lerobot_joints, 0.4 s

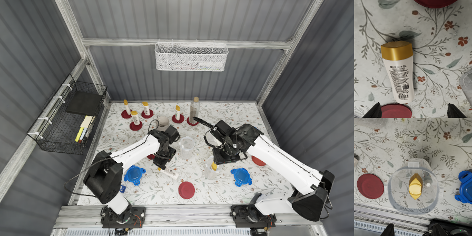R joints 42 79 79 -82 0 33, 184 -139 203, 10 10 -99, 17 -98 -8, 37. L joints -38 93 67 -59 5 -96, 227 106 92, 2 -12 -99, 84 -54 8, 68. Camera -125 66 893, 63 -2 -78, -1 -100 1
{"right_j1.pos": 42.1, "right_j2.pos": 78.8, "right_j3.pos": 79.0, "right_j4.pos": -81.9, "right_j5.pos": 0.4, "right_j6.pos": 32.9, "right_grip.pos": 39, "left_j1.pos": -38.2, "left_j2.pos": 93.1, "left_j3.pos": 67.1, "left_j4.pos": -58.9, "left_j5.pos": 4.7, "left_j6.pos": -96.3, "left_grip.pos": 70}

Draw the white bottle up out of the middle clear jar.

{"right_j1.pos": 42.1, "right_j2.pos": 78.7, "right_j3.pos": 79.0, "right_j4.pos": -81.9, "right_j5.pos": 0.4, "right_j6.pos": 32.9, "right_grip.pos": 38, "left_j1.pos": -39.0, "left_j2.pos": 94.2, "left_j3.pos": 67.8, "left_j4.pos": -62.9, "left_j5.pos": 5.0, "left_j6.pos": -99.2, "left_grip.pos": 71}
